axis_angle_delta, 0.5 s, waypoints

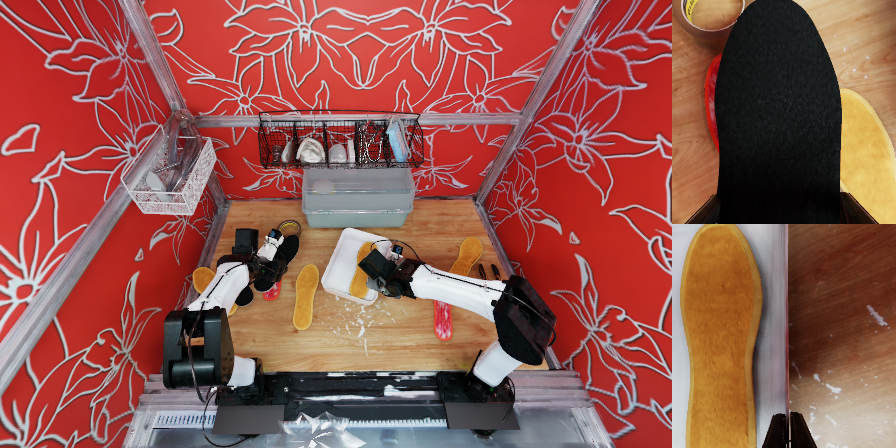R 291 -72 91, 51 0 -86, -33 -92 -20, 2. L 345 276 104, 50 -24 -83, -41 -91 2, 67. Camera -133 76 886, 64 0 -77, -1 -100 0

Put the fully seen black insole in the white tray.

right position: 0.0 -1.1 -5.0; rotation: -0.75 -0.24 -0.62 3.9; gripper: 0.0
left rotation: 0.55 0.51 0.66 0.1; gripper: 5.4
